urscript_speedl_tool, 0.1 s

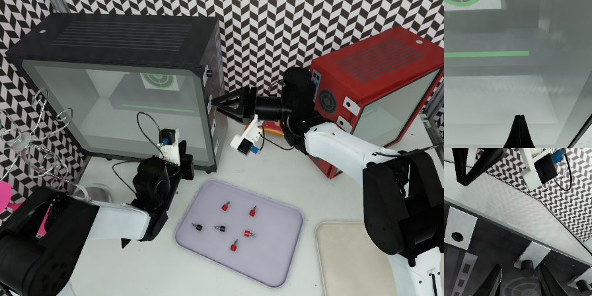R -40 456 498, -98 0 19, -9 -88 -47, 39. L -147 574 476, 21 12 97, 98 0 -21, 0. Camera 725, -6 78 62, 100 8 0

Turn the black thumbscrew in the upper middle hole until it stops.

speedl(in_tool([-0.004, -0.001, -0.002, 0.00, 0.00, 0.00]), a=5) # right
rq_move(152) # right
speedl(in_tool([0.000, 0.000, 0.000, 0.00, 0.00, 0.00]), a=5) # left
rq_move(255) # left
